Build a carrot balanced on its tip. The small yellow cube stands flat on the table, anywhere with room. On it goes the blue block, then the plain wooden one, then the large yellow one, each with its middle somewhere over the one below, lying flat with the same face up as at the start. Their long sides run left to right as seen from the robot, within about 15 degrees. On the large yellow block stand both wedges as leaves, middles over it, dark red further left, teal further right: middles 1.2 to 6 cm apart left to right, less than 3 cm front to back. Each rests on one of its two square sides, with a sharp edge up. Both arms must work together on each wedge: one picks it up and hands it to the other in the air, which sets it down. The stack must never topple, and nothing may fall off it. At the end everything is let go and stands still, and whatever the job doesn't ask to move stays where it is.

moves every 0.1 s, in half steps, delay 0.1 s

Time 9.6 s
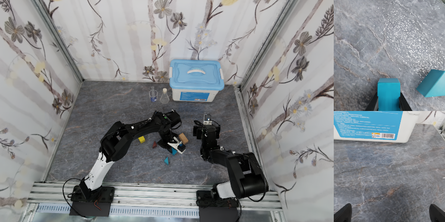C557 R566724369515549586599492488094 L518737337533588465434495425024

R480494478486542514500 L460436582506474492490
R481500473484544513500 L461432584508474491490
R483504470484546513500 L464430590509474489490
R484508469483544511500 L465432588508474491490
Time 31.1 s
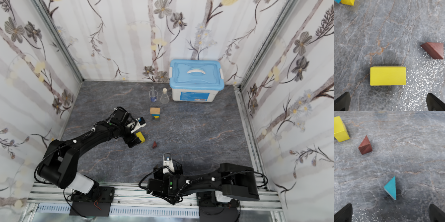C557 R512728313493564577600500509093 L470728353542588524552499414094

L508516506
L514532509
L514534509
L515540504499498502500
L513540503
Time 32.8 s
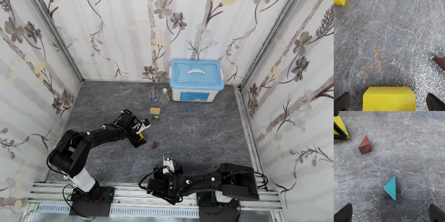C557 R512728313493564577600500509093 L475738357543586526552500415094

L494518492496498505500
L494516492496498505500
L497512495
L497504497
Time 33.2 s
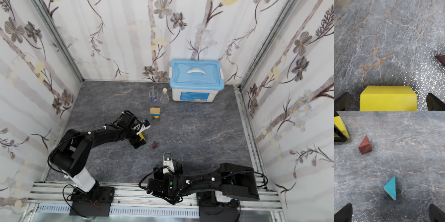C557 R512728313493564577600500509093 L474740356541588525553499415094

hold
hold
hold
L500500500500500500460
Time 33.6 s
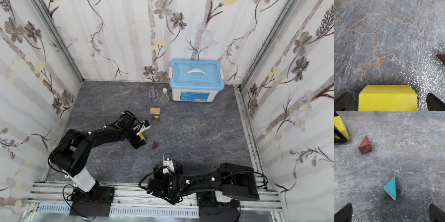C557 R512728313493564577600500509093 L474740356541588525553500415094

L500500500500500500460
L500500500500500500472
L500500500500500500489
L500500500500500500489
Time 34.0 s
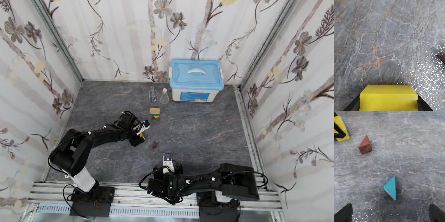C557 R512728313493564576600500509093 L474740356541588525553500415059

L500500500500500500490
L500480500500484500490
L500460503500468500490
L510440519500454500490
L520420538501448498490
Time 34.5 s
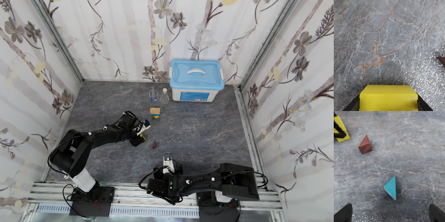C557 R512728313493564576600500509093 L475739355537589527561499421059

L533412564505442497490
L539412577505440497490
L536430575503438500490
L532450571499438502490
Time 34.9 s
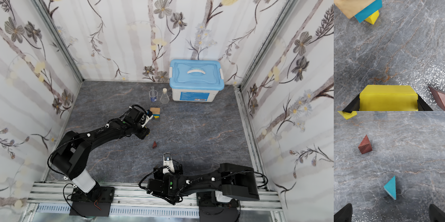C557 R512728313493564576600500509093 L483725366531587539579499439059

L526458566496438505490
L524454565496436505490
L526448566497436503490
L524448565499436502490
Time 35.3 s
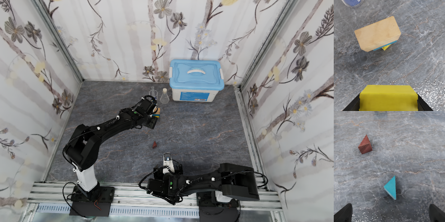C557 R512728313493564576600500509093 L491719377519587545593498463059

L514458551499438504490
L503470539498438506490
L489484517496454507490
L482494503496470507490
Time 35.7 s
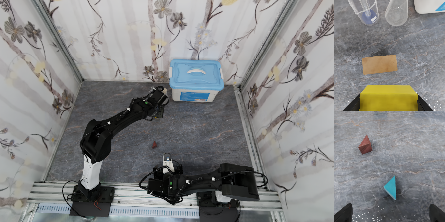C557 R511728313493564576600500509093 L497713386508587549599497489059

L475496495496482507490
L483492501499490507490
L491490505503494505490
L494488508505496504490
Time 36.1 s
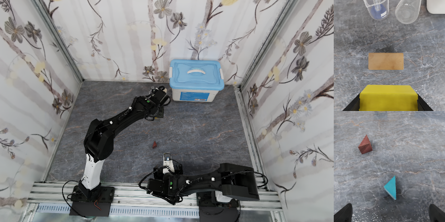C557 R512728313493564576600500509093 L494714384503588547600499495059

L495492506
L496494505
L499496504
hold
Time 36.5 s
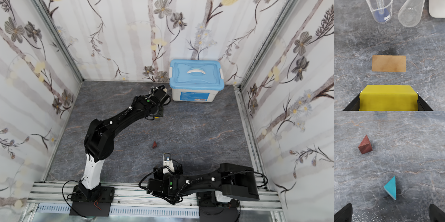C557 R512728313493564576600500509093 L494713385501588548600500497059

hold
hold
hold
R500500500500500500467 L501504514
R500500500500500500467 L500506528
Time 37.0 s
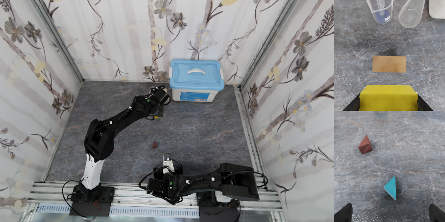C557 R512728313493564576600500509078 L494713386501588548600500497059

R499518510500500500483 L498508540
R497536519 L494510542
R497534519 L488508529
R492530522 L489508525
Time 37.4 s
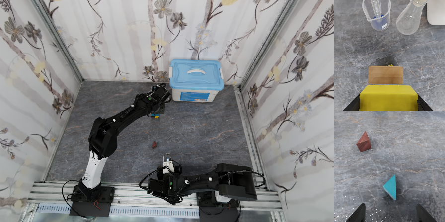C557 R513733314494564576599497510061 L495714392501587549600500497059

R486520522500498506500 L492510519
R488522524 L496510520
R490520521 L496512517
R487514518 L495514512
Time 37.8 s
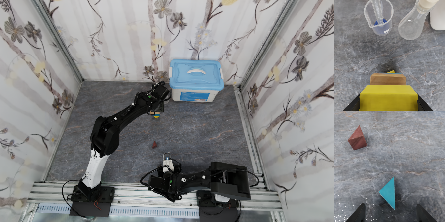C557 R512737316494565576599497510061 L494715394500587549600501497059

R487512518 L496514507
R490510518 L498516506
R491512516 L498520506
R493512515500498503500 L498524509
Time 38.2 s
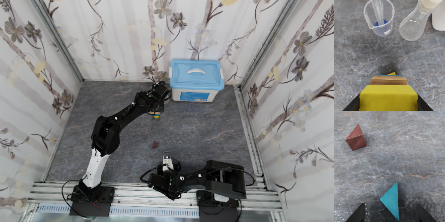C557 R511739318493564576599498511061 L494716395500587549600501497059

R493508512 L498524506
R494504510 L496524505
R494500508 L496522502
R495498506 L494520500
